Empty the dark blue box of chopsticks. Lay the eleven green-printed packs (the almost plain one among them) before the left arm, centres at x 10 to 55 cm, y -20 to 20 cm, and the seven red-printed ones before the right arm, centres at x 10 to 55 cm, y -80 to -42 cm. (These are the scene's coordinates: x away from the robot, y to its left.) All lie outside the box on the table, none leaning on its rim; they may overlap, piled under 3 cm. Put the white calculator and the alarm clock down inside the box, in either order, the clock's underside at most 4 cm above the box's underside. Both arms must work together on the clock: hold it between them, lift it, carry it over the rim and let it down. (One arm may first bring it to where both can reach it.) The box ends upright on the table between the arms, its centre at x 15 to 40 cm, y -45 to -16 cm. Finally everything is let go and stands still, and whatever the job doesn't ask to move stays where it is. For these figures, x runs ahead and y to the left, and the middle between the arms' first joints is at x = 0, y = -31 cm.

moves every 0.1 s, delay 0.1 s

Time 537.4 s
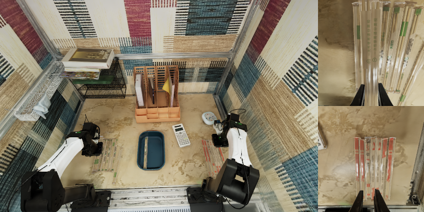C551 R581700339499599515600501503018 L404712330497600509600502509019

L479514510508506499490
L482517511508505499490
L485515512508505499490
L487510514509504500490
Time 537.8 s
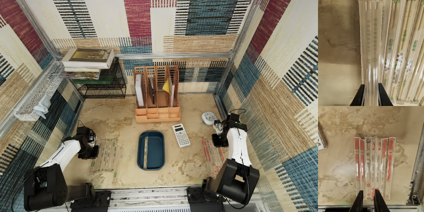C551 R581700339499599515600501503018 L397722329499600508600501507019

L492502515509504500490
L493500514509503500490
L493499513508502500490
L493500510507501500490
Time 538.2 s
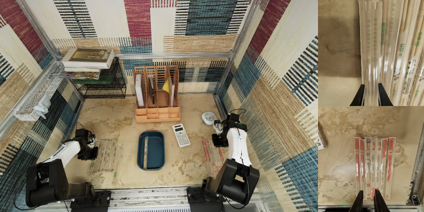C551 R581700339499599515600501503018 L395725330499599511600501505019

L493500509506501500490
L493499509507502500490
L493499509506501500490
L493501507505501500490
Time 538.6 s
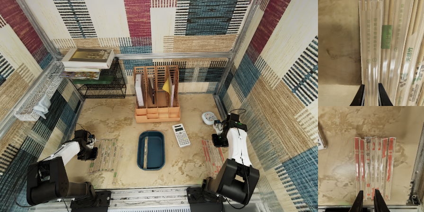C551 R581700339499599515600501503018 L393727331499599513600500504019

L495500505504501500490
L496498503503501500490
L497497502
L497496501
